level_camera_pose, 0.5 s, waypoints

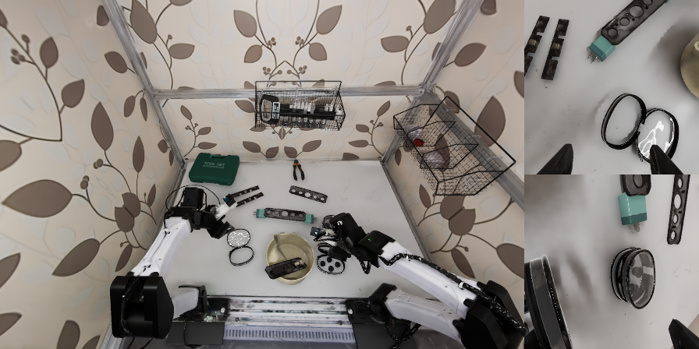R 249 785 371, -3 82 57, 30 -53 79, 93. L -165 738 415, 49 80 36, 60 -1 -80, 62. Camera 887, -3 75 66, 100 4 0
R562696343497582557530447579093 L459684354549580536560499420062

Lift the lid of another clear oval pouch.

R561696343495582557530447579093 L459684354549580536559499420063
